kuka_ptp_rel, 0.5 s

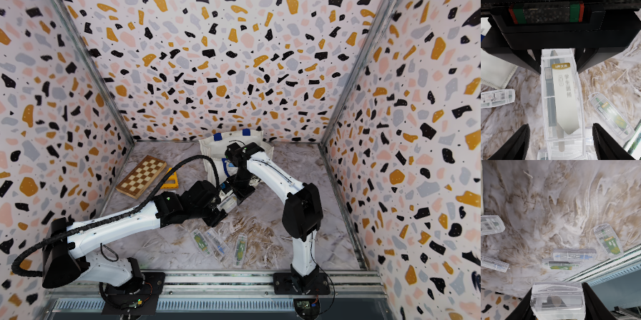R joints 35 111 104 -84 -17 84, 266 -57 166, -17 23 -96, -75 -66 -2, 42. L joints -58 79 64 -36 -6 -6, 213 0 187, 43 -46 -77, -75 -66 -3, 64. Camera -148 -63 884, 65 -1 -76, 0 -100 2

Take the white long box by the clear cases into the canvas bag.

R: PTP_REL {A1 -3.34, A2 -4.05, A3 2.80, A4 -5.18, A5 5.09, A6 7.45}
R: GRIP(30.8)
L: PTP_REL {A1 2.57, A2 -14.88, A3 -9.21, A4 -6.01, A5 1.21, A6 1.63}
L: GRIP(64.2)
